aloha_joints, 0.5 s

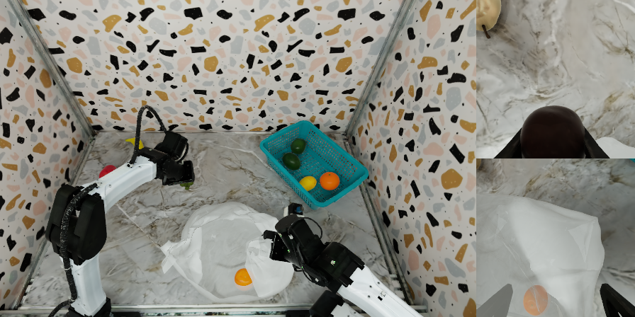R joints 41 43 39 -49 9 46, 182 -179 146, 55 27 -79, -3 -94 -34, 90. L joints -24 113 89 -40 1 -29, 435 106 105, 40 -20 -89, 3 -97 23, 46. Camera -121 -55 888, 63 -2 -77, -1 -100 1
[-0.427, 1.966, 1.559, -0.702, 0.009, -0.505, 0.49, 0.723, 0.753, 0.676, -0.855, 0.162, 0.809, 0.96]

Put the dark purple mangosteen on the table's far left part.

[-0.187, 2.076, 1.640, -0.652, 0.045, -0.443, 0.37, 1.310, 0.503, 0.411, -0.658, 0.235, 0.771, 0.99]
